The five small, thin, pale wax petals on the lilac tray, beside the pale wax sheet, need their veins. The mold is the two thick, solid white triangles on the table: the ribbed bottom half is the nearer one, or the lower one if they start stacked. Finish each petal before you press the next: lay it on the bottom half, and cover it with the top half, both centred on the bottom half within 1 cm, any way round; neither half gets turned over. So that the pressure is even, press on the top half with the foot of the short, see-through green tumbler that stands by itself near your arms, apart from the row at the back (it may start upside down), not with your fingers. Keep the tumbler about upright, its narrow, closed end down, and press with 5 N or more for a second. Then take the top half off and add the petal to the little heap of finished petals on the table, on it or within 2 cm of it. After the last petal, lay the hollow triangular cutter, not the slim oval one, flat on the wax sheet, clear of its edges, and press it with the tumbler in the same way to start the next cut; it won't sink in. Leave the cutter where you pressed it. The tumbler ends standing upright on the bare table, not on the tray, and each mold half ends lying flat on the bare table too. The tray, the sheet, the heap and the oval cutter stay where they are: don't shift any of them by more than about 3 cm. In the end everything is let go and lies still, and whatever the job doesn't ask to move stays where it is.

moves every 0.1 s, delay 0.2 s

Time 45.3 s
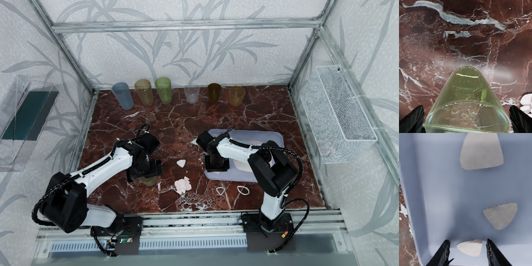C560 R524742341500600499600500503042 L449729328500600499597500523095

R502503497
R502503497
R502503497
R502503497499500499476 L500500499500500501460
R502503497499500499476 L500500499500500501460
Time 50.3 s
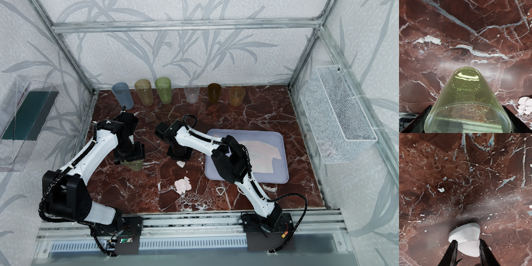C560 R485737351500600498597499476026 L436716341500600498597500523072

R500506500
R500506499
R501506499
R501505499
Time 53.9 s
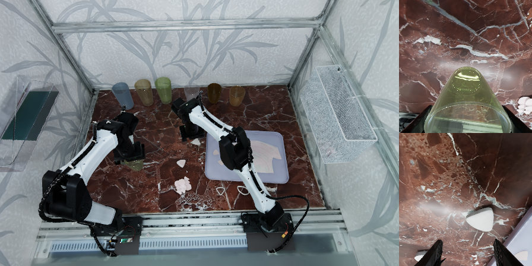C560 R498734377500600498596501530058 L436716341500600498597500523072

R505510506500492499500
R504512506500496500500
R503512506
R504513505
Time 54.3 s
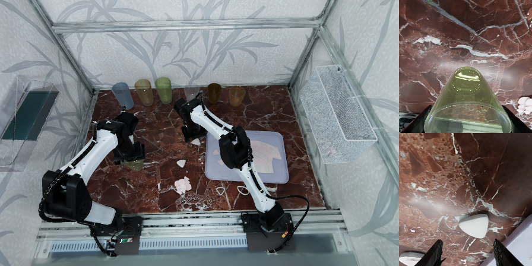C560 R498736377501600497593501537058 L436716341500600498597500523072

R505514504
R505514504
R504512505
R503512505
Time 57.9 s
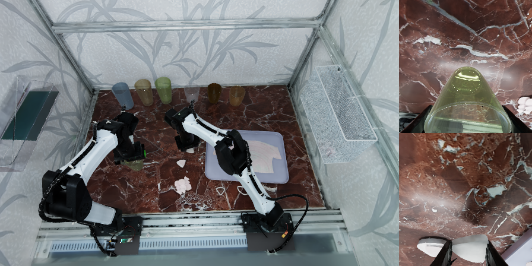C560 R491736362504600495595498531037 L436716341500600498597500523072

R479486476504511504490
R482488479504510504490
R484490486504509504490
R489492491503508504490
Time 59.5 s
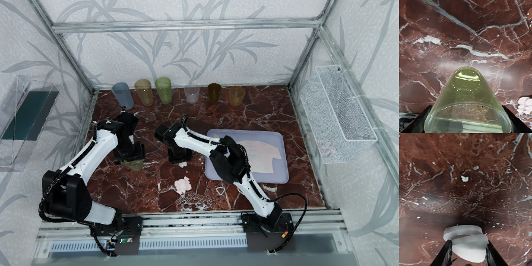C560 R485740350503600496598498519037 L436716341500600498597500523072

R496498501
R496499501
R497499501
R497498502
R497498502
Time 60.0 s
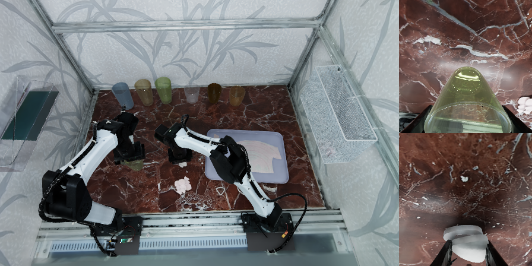C560 R485740350502600497598498518037 L436716341500600498597500523072

R497499502
R497499501
R497499502
R496497502
R495495503
R495494503
R495495503
R499498501
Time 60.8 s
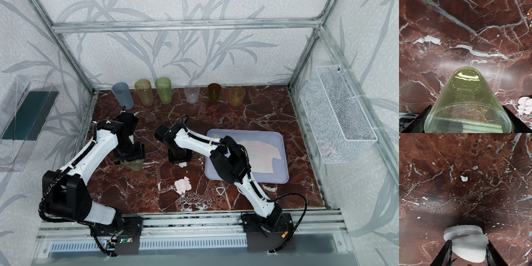C560 R483739351500600499598500518037 L436716341500600498597500523072

R504501499
R506501499497501498490
R507501498497501497490
R508501497497501497490
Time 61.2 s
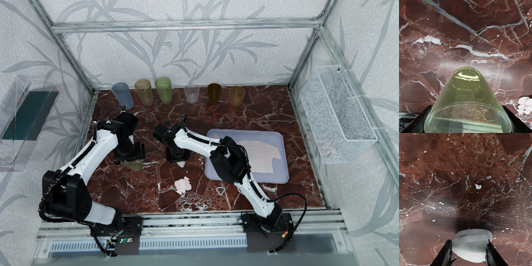C560 R481739352498600501598502518037 L436716341500600498597500523072

R508501497497501497490
R508502497497501497490
R508501497497501497490
R507501497497500497490
R505501497497500497490
R503501498
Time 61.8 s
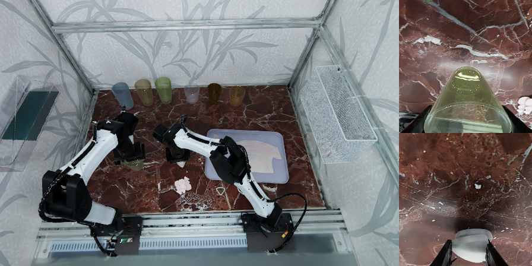C560 R482739351500600499598500518037 L436716341500600498597500523072

R501502500
R501504500
R501503500
hold
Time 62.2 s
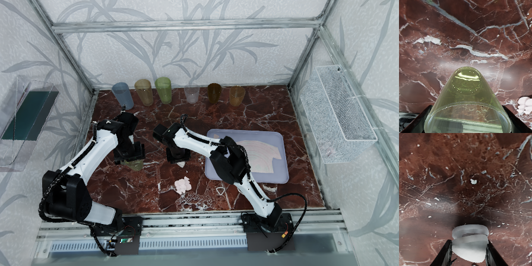C560 R483739350501600498598499518037 L436716341500600498597500523072

hold
hold
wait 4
R499501501501500501523
R499503501501500501523
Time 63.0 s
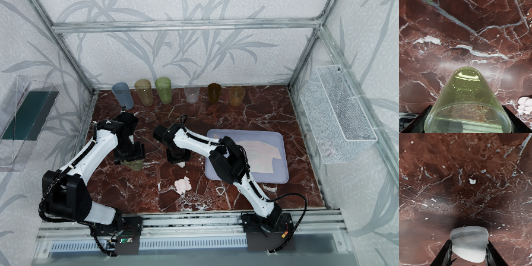C560 R483739350502600498598499518037 L436716341500600498597500523072

R499503501500500501517
R500503500
R500503500
R500503499
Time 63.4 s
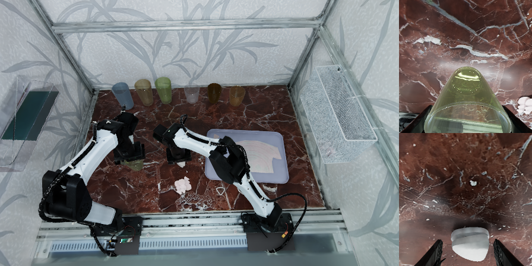C560 R483739351501600498598499518058 L436716341500600498597500523072

R500495499
R500486499
R500478499
R500471499
R508473498
R517477495
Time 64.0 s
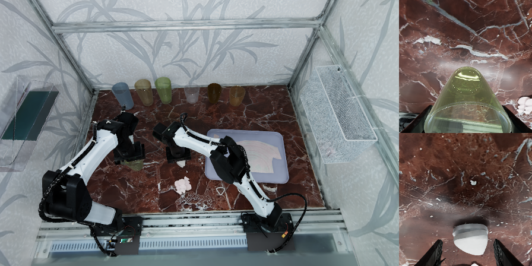C560 R482736351500600498598500517058 L436716341500600498597500523072

R537476493
R552471492
R559473493 L507500501
R557479497504498504500 L514500502
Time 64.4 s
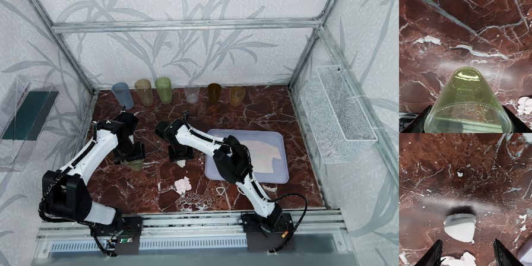C560 R491732349504600494599497516058 L436716341500600498597500523072

R554489497504497504500 L533500505
R553496497504496503500 L549501508
R552498498504496503500 L558503509
R553497498504496503500 L559503509499496501490
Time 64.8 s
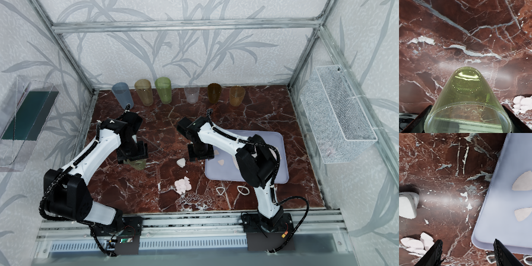C560 R512728347503600494599498514058 L444715342501600499598500520072

R542497499504496503500 L558503509499495501490
R530498500504495503500 L557502509499494501490
R514499501504495502500 L556503507499495501490
R505500500503495502500 L555504505498495502490
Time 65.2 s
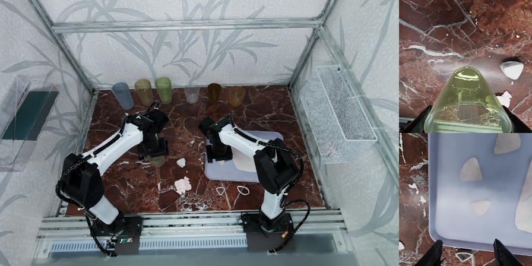C560 R528729347501600495599499513058 L464715347501600500598499519072

R500498500503496501500 L543504502497495503490
R500497499503497501500 L531505499497496503490
R501497499503498501500 L512513496497496504490
R501497498502498501500 L501521494497497504490
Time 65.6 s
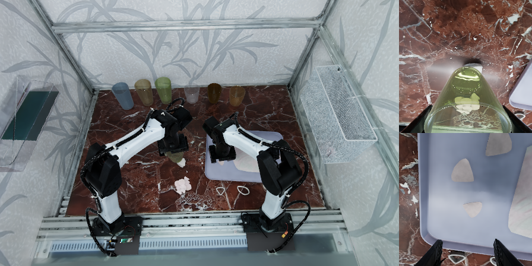C560 R529729347501600496599500516058 L482715350503600501598497520072

R500496498 L497524495497498504490
R500497500 L497527495497499503490
L499525496498499502490
L500524497
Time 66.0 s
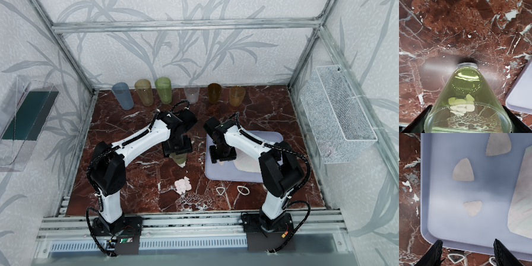C560 R529728347500600497598501517058 L483719349501600500598499522072

L500519498
L500514498
L499511497498500502490
L498511496498500503490
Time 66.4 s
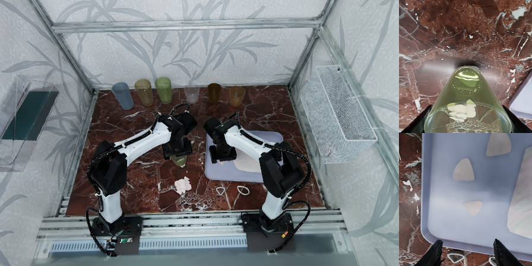C560 R529728347500600497598501518058 L483722349502600500598498522072

L497509496497500503490
L498506497498500502490
L498505497
L498505497
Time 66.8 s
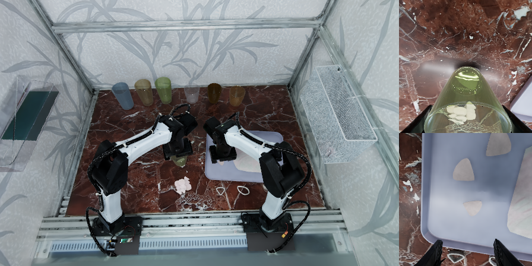C560 R529728347500600497598501518058 L483724349501600500597499522072

L498505497
L498505498
L498504498
L498504498
L498504498
L498504498
L498504498
L498504498
L495517494496500504490
L492530491493500507490
L492530491493500507490
L492529492493500507490
L492529492493500507490
L492529492493499507490
L492529492493500507490
L492528492494500506490
L492528492494500506490
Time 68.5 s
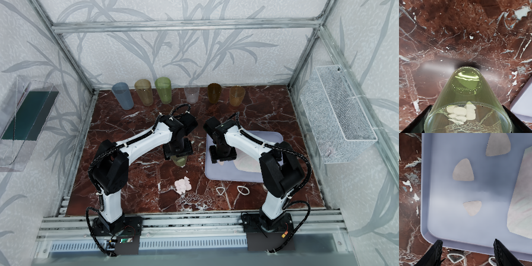C560 R529728347500600498598501518058 L483724349501600499597499523072

L493528493494500506490
L493527493494500506490
L493527493494500506490
L493527493494500506490
L493528493494500506490
L495516495496500504490
L497503498498500502490
L497497498499500502490
L498491498499500501490
L498484498
L497478498
L490474496
L485472497
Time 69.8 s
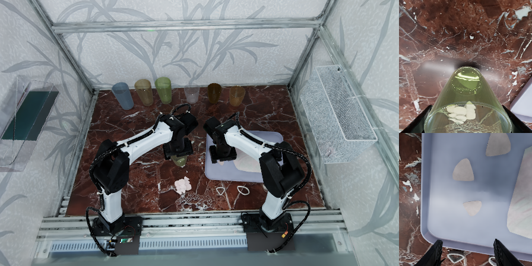C560 R529728347500600498598501518058 L482723348499600497597502523072

R493500500 L469470495
R486500501 L453467495503500497490
R468500504 L440469492504501496490
R451500507 L439472492505502496490
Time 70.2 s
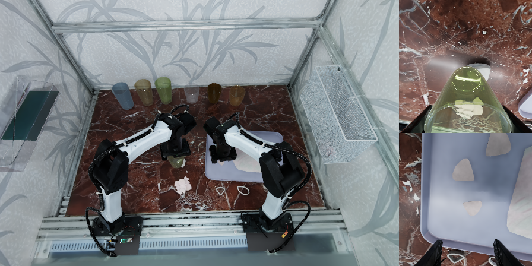C560 R528728347500600498598501518058 L472721346497600493597505525072

R440503509 L441480491505504496490
R440504507499503499500 L443484493505505497490
R443504506498504498500 L444486495506506497490
R445504505498505498500 L445486497507506496490
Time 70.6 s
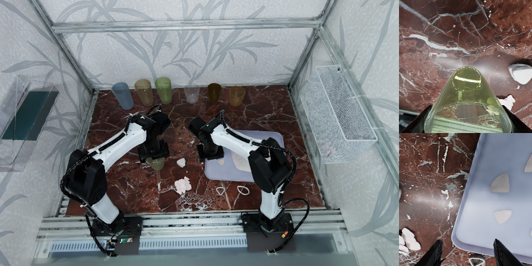C560 R508728349498600499598502521059 L451719341497600492596505528072

R445505504498504498500 L457487499507507496490
R446506503498504497500 L468488501507507497490
R458511501497504497500 L486488504507508498490
R471516500497504497500 L495488505507507498490
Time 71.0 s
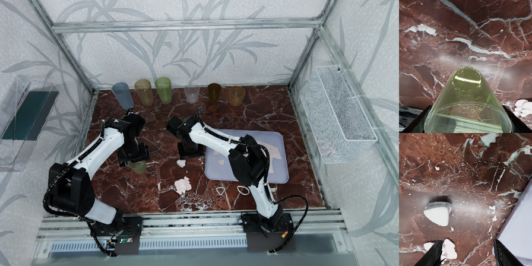C560 R490727352497600500598503521058 L436719339499600492596504529072

R490523497497504496500 L500487506508505498490
R498527497497503496500 L500487506508503498490
R500524499498502497500 L499487506508503498490
R500523500498502498500 L500486506507502498490
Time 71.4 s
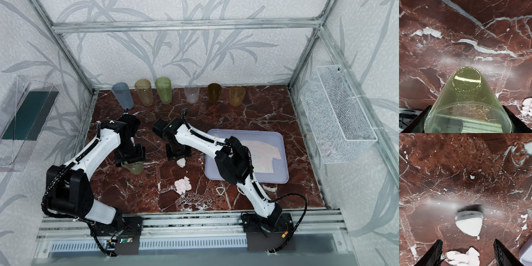C560 R483731351499600499598502519058 L436719339499600492597503525072

R500522501 L500488505506502498490
R500521501 L500492504504501499490
R499520500 L500495504
R500519500 L500497504
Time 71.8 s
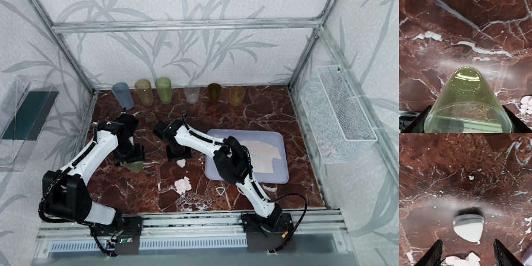C560 R483734351499600499598501519059 L435716339500600497597501522072

R500519500 L500497504
R500518500 L501498503
R500516500 L501499502
R500515500
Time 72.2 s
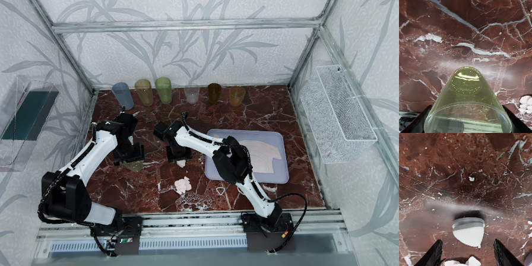C560 R483735351499600499598501519059 L435716340500600498597500522072

R501515499
R501515499
R501515499
R500513499
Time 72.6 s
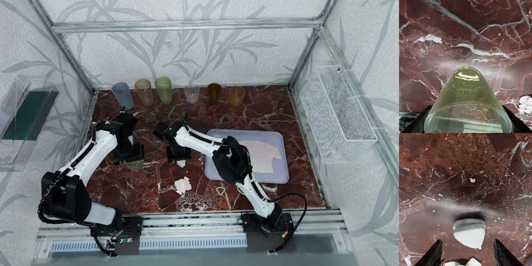C560 R483736351499600499598501519059 L435716340500600498597500522072

R500507500
hold
hold
hold
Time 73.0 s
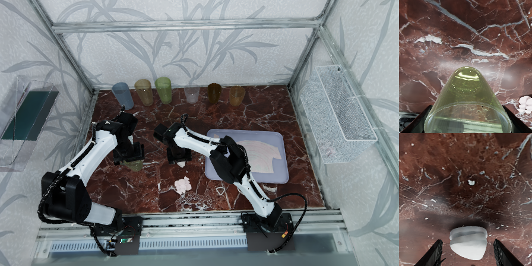C560 R483739351501600497598500518059 L435716340500600498597500522072

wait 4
R500499500500500500465
R500499500501500500465
R500499500501500500481
R500499500500500500488
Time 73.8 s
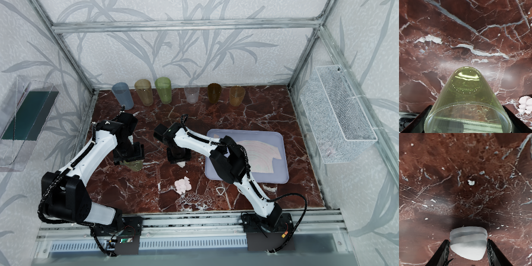C560 R483739351501600497598500518037 L435716340500600498597500522072

R500499500500500500488
R500499500500500500488
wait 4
R500491500
R500483500
R506479497
R511477493
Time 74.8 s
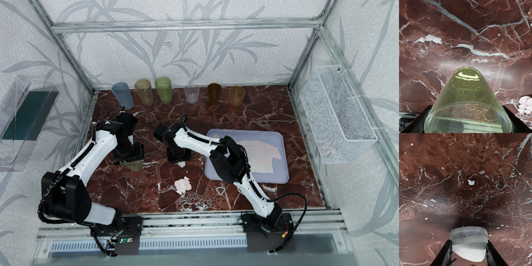C560 R483738351501600497598499518037 L435716340500600498597500522072

R530475482
R544469475
R541481478
R527497488504499504490
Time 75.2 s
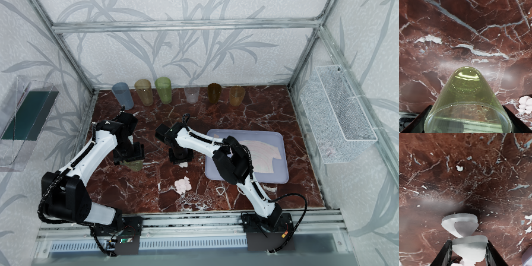C560 R492735345505600495598496517037 L435716340500600498597500522072

R510517497504499504490
R502528501503498503490
R496523506503498504490
R494518507503498504490
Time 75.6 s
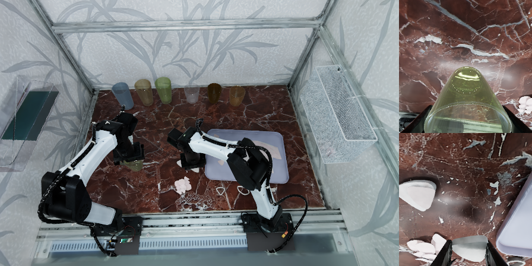C560 R500736340503600495599497516037 L435716340500600498597500522072

R496515506502498502490
R499515503
R501513502
R502511500
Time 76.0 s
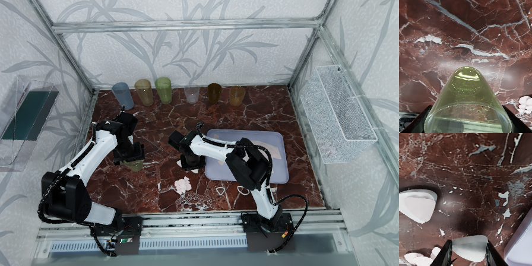C560 R498739342500600498599501516037 L435716340500600498597500522072

R502509501
R503508500
R503508500
R503508500
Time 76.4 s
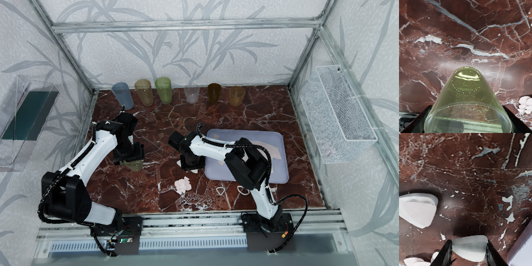C560 R498740342499600499599501516037 L435716340500600498597500522072

R503507500
R502504500
hold
hold
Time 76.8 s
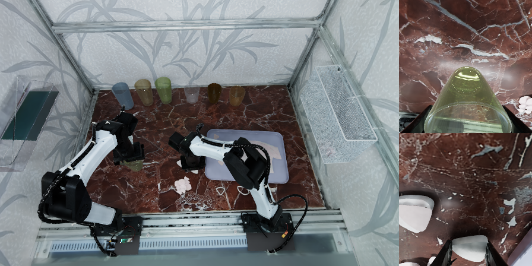C560 R498742342500600498598500517037 L435716340500600498597500522072

hold
R501500500500500500518
R501499500500500500518
R500499500500500500513
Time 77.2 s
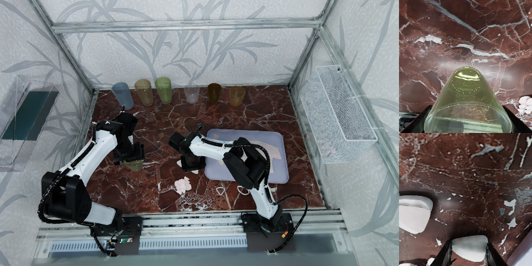C560 R498742342500600498598500518040 L435716340500600498597500522072

hold
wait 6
R500488500
R500478500
R494472504500504500500
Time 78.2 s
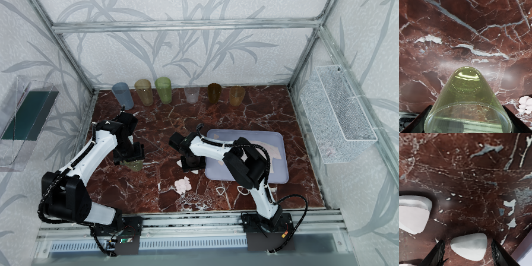C560 R499742342501600497598499518053 L435716340500600498597500523072

R488468509501509501500
R474475518501521501500
R466487523500531500500
R470503519498531498500
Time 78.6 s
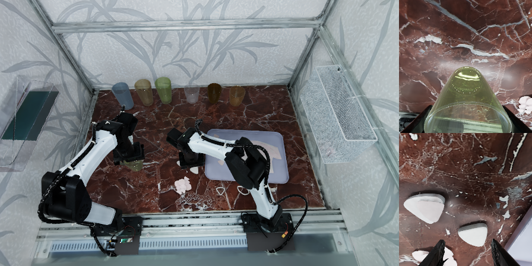C560 R492732347498600500600502508053 L435716340500600498597500523072

R480511511497528497500
R494512501497519496500
R498510499498512498500
R500505498499507499482
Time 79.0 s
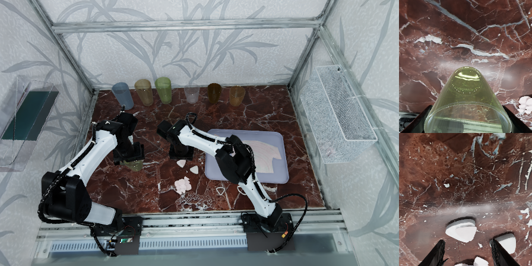C560 R486736352499600499599501486053 L435716340500600498597500523072

R499503498499504499482
R499503497499503499490
R499503497
R499503498
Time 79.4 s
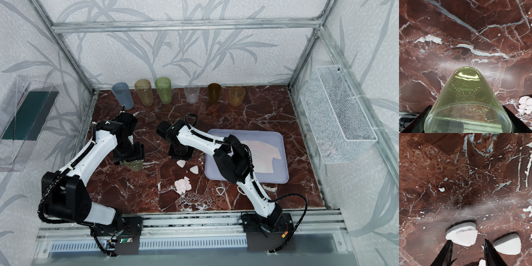C560 R486736352500600498598500482036 L435716340500600498597500523072

R499503498
R499505498
R499507499
R498504499
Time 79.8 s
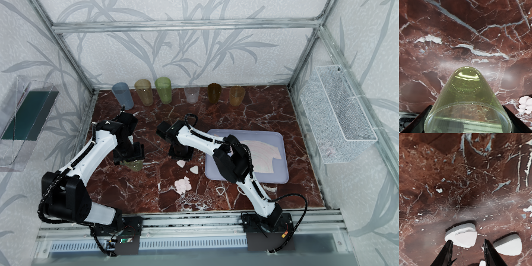C560 R486737351501600498598499480036 L435716340500600498597500523072

R498503499
R498502499
R498502499
R498502499
R498502499
R498502499
R499502499
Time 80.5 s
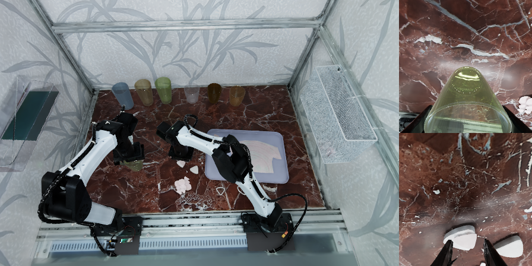C560 R486738352501600498598499479036 L435716340500600498597500523072

R500502499
hold
hold
hold
